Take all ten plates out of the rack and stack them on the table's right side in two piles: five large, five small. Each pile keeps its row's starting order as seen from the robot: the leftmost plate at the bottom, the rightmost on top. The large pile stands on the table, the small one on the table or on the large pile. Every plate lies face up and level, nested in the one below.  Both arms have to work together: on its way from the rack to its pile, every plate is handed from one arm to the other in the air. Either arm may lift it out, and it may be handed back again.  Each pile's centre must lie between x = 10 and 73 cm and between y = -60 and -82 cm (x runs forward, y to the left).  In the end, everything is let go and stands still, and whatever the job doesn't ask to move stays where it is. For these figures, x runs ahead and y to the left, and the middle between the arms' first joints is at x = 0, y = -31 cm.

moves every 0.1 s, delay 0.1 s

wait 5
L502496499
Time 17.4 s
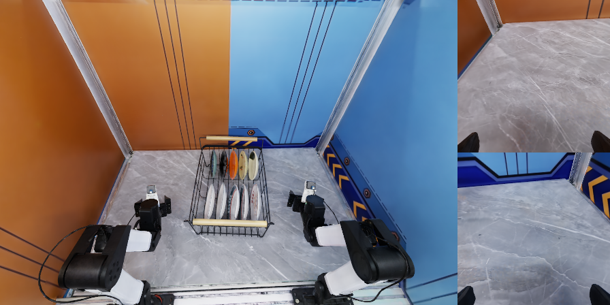C544 R589689377518537591598497482094 L420691370469539587595516527093

L504492499498501499500
L509480497496502499494
L514466497496504498494
L523448498493506496484
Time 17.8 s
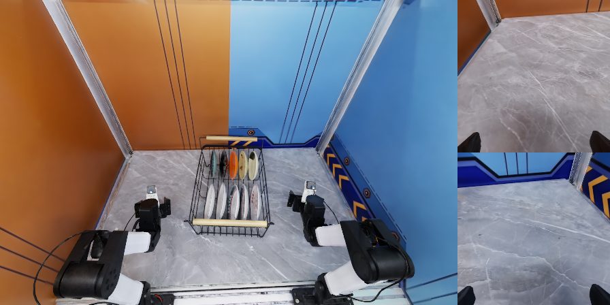C544 R589689377518537591598497482094 L421687368470542586595517525088

L527443495489507495487
L532440489483508494480
L534444482478509494487
L535448477474510494481
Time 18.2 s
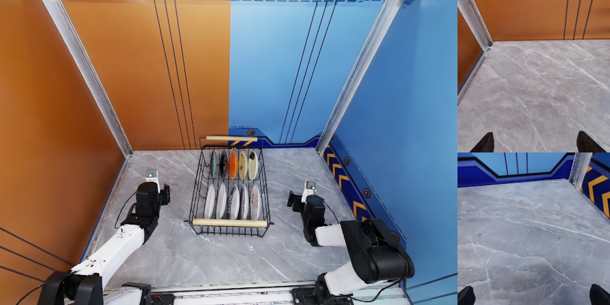C544 R589689377518537591598497482094 L431661371480545587598512516063

L535449473472510495487
L536454470472510495480
L536462470472510495487
L539484468471510495486
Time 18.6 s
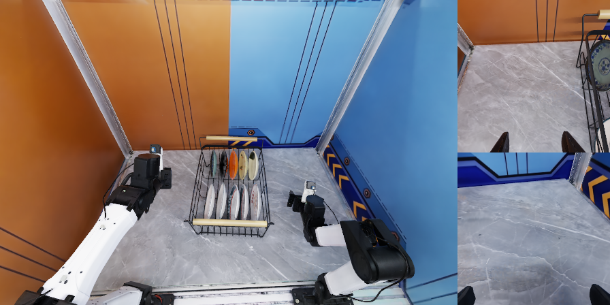C544 R589689377518537591598497482094 L444637369494560580600507503038

L541498467471510496492
L546520465471510495500
L549532466473510495500
L549544468475509495500
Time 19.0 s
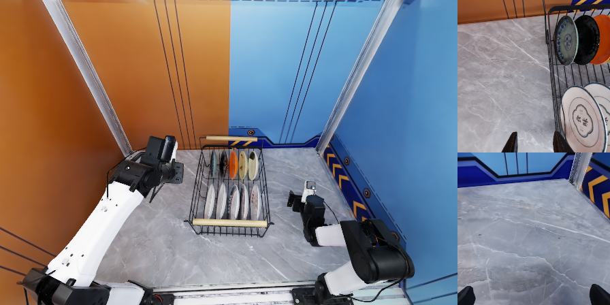C544 R589689377518537591598497482094 L459638362507578562599501489030

L550547472478508494500
L543542478483506494500
L536539481485504495500
L525527488490502496500
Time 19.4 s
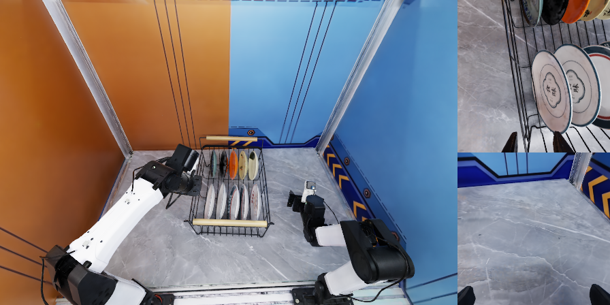C544 R589689377518537591598497482094 L474652355515588544598493480030

L519517494494501496500
L511509497497500497500
L507505499
L505503499
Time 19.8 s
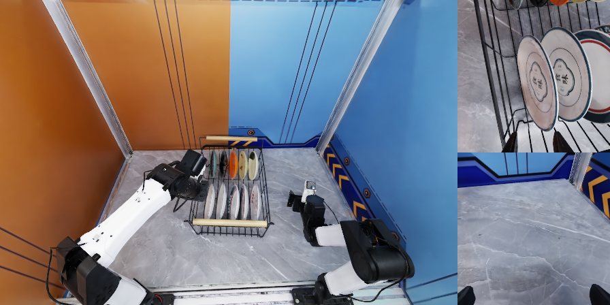C544 R589689377518537591598497482094 L477655354518590541597489479030

L504503499
L503504499
L503503499
L502503499
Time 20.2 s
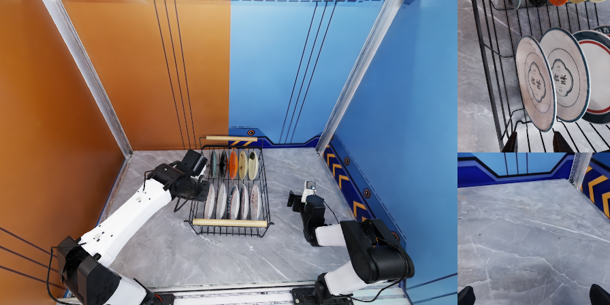C544 R589689377518537591598497482094 L478656354518590540597489480030

L501502499
hold
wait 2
R502498499 L503506499
R505496498 L507511499
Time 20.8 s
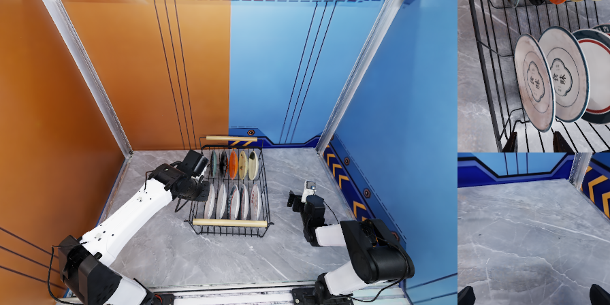C544 R589689377518537591598497482094 L478656354519590540597489480030

R512490494500500500485 L513519499500500499500
R518483491500500500484 L517524500
R522479488500500500478 L518526502
R521481486499499499486 L518526505502498498500
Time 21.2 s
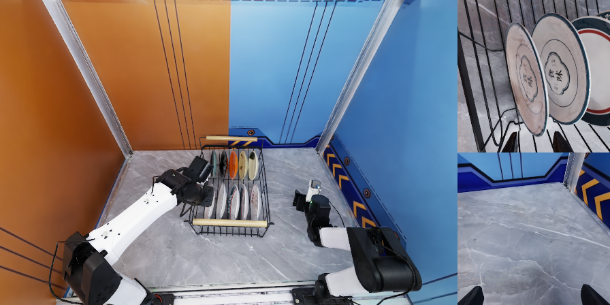C544 R595683376520534592598499479073 L483665351520591537597488478030

R520486485497497499479 L514523511503498498500
R519488485495497499486 L511521515504497499500
R519486486495496500479 L507515516504498499500
R517482488496496500486 L505511514504498500500
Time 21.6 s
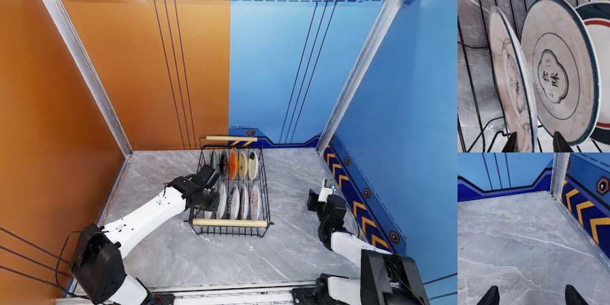C544 R603678370522535591597498477047 L487674353521591536597486479030

R515473491497495501484 L502504510504498500500
R512467493498495501491 L500500508503498500500
R509462493498495502495 L495497505503499498491
R507461492497495503500 L491495504502499496491
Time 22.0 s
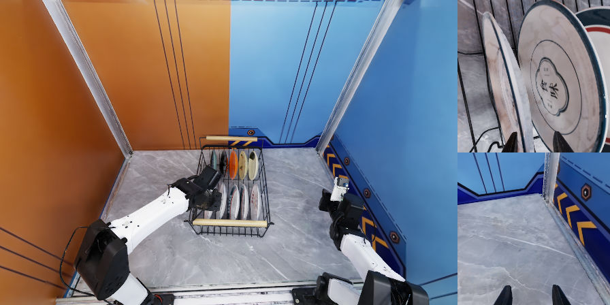C544 R610668368521535591597499478031 L489675355522590538597485479026

R505459492496495504500 L486493503501499491479
R504457491495496505500 L482486503502499486484
R502457490495496505500 L481480505503500482494
R501457489495496506500 L485483503502501480500
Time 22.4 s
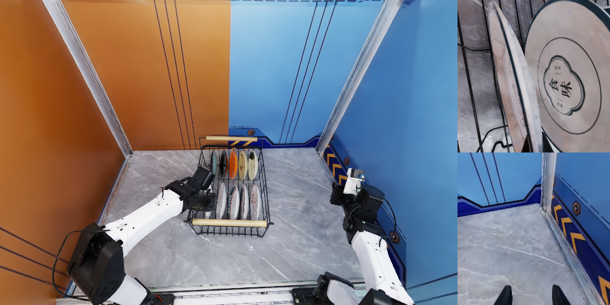C544 R614652366519536591598502479031 L483676355528588537596477483005

R498461488494496507500 L491485503502503482500
R494464489494495508500 L492486503503503485500
R488469489494495510500 L496481502504503490506
R484475490493495512500 L499476502504503493500
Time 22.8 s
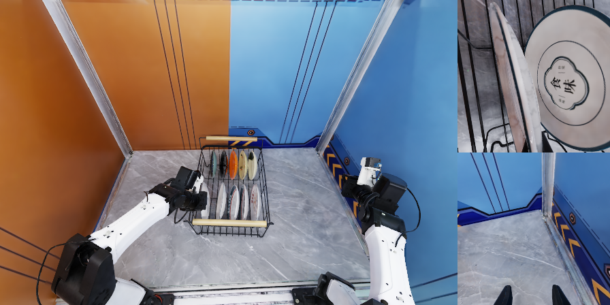C544 R615637363515539591598507481031 L479675355540584536592463484005

R479481490492496515500 L500459502505502496500
R475483490492497517500 L500443502505502496500
R469488490492497519500 L500425504507503496500
R463491491492496521500 L500415507509503496500
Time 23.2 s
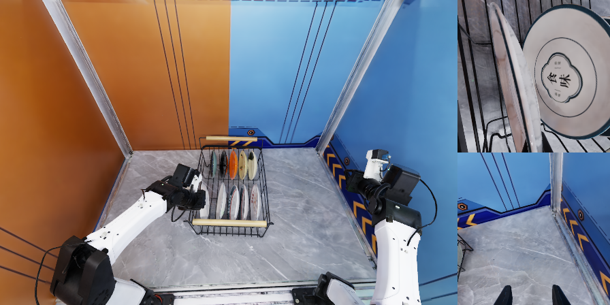C544 R609630361508545589597517483031 L479668354540585534591463485005

R458495491491496523500 L506411507513508500490
R454498491491497524500 L511412505516513504495
R450501492490497525500 L515428505522520510495
R448503491490498526500 L516444503527524514495
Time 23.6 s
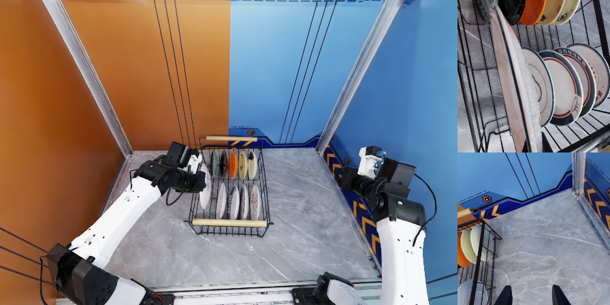C544 R595629359492553585593535486031 L483642358543580542590466472005

R449502491490499526500 L511467501531528518495
R450501491490501526500 L507479505536530520495
R452499491491502525500 L505482509540532519495
R453497492491502525500 L506479511544533517495
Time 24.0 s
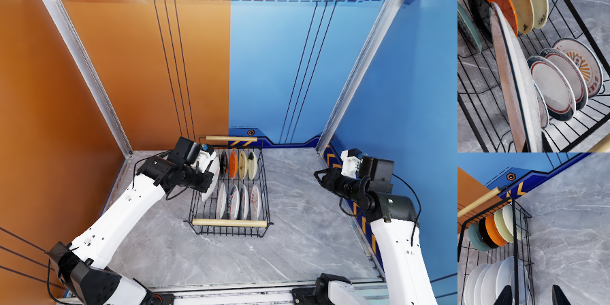C544 R577632356474558577582555486031 L487643356541580544581491442005

R454496492492503524500 L509469513548534515495
R454497493491503524500 L513460515551536512495
R454497494491502524500 L515457516553536511495
R455499496492503525500 L515457517553536511496
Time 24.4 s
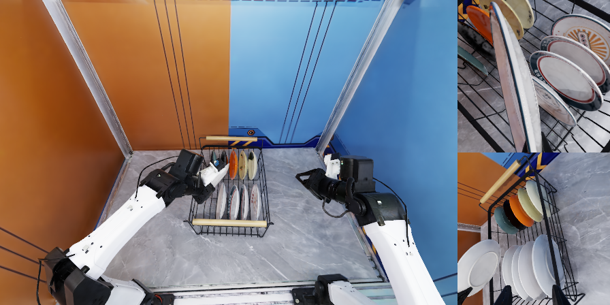C544 R560631353459558570568571482031 L488647356543574551554524419005

R457499499492503524500 L516457515552537511496
R457499500493502523500 L518455514552537511495
R462495502495503521500 L520454513552538510496
R464496504495503520500 L520453511552539509495
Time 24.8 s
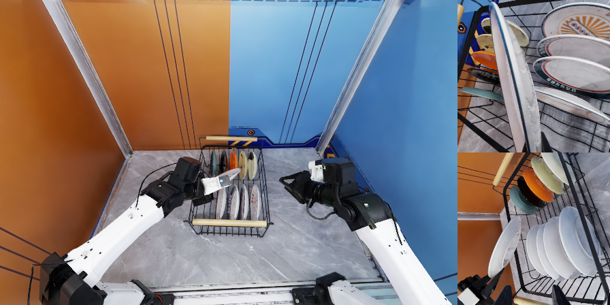C544 R546633350445555563552581475031 L491650357551566555516556419005

R469496505496503518500 L519451510552539509496
R473495506497503516500 L518450510551538508495
R478495506498502513500 L515450510547534506495
R482494506499502511500 L514451508543530504496
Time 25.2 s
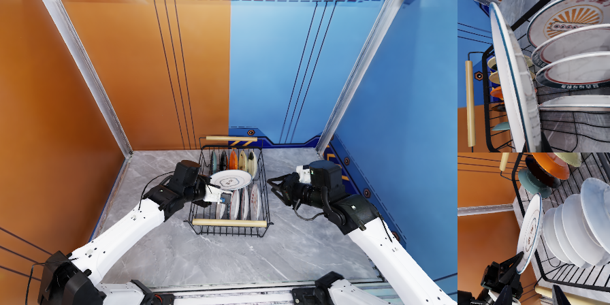C544 R536634349437550559540586469031 L495650358561558553478577440005

R487494505501502508500 L512454507536523500496
R490495505501502506500 L511458506530518498496
R495496505502502503500 L508461506523512496496
R498496505502502502500 L506461506518508494496
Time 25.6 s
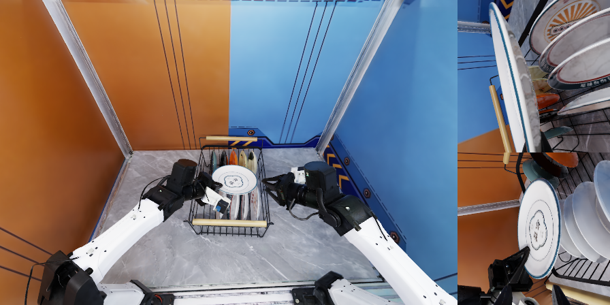C544 R533633349434547559534588467031 L497648358568553551463584461005

R499497505 L505462507515505493496
R499498504 L505463507514504492495
R499499504 L504463507513503492496
R500499504 L504463507513503492495
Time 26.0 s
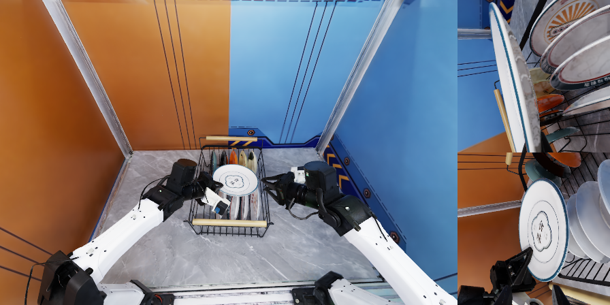C544 R533632349434546560533589468031 L497648358569552551462585465005

R500500503 L504465506512502492496
L504468505510502493495
L503473503508501494496
L502477502507500496495
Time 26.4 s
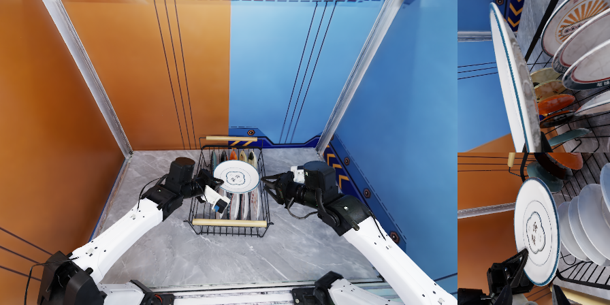C544 R533632350435546561533589468031 L498644359572546552465589471005

L501483502505500497495
L500489501503500498495
L500497501
L499503500
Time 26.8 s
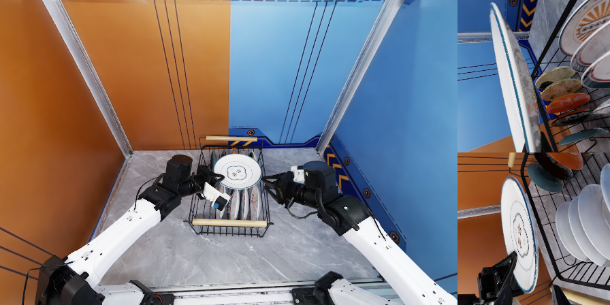C544 R533632350435545561533589468031 L498638360574540554468591476005

L499504501
L499504500
L499504500
L499504500
L499504500
L499504500
L499504500
L500504500
L500504500
L500504500
L500504500
R494504504499500500500 L500504500
R488509508498500500500 L500504500
R481513514497500501500 L500504500
R478515519496501502500 L500503500
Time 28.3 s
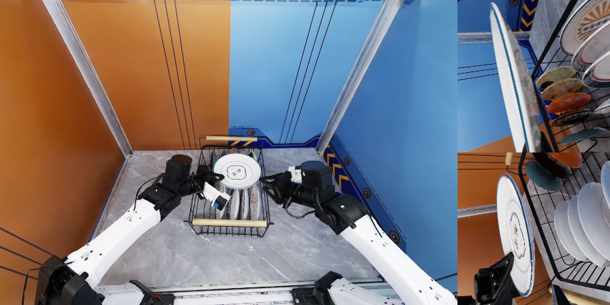C544 R529635351434548558534588466031 L498638360574541554468591476005

R482510517498502503500 L500503500
R486504514499502503500 L500503500
R493497509501502503488 L500502500
R496493506502502503488 L500502500
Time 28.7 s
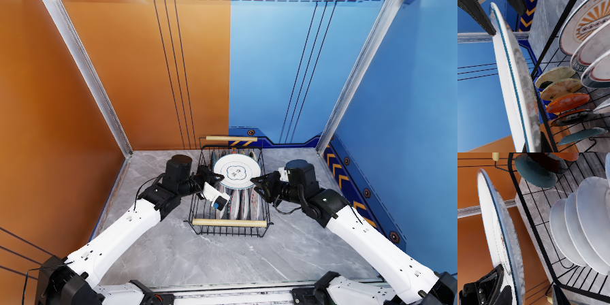C544 R525640355434550556534586463026 L498639360574541554467591475005

R498493504502501502493
R499493503
R499494502
R499495502
